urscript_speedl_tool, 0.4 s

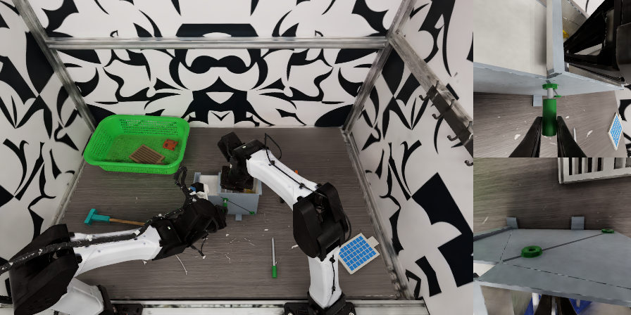R -7 765 472, -18 97 19, 98 19 -4, 3. L -35 767 384, 47 58 66, 80 -61 -3, 14. Camera 884, 1 79 62, 100 -1 0

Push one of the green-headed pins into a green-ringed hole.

speedl(in_tool([-0.001, -0.001, 0.000, 0.00, 0.00, 0.00]), a=5) # right
rq_move(255) # right
speedl(in_tool([0.012, 0.001, 0.010, -0.01, 0.00, 0.00]), a=5) # left
rq_move(223) # left
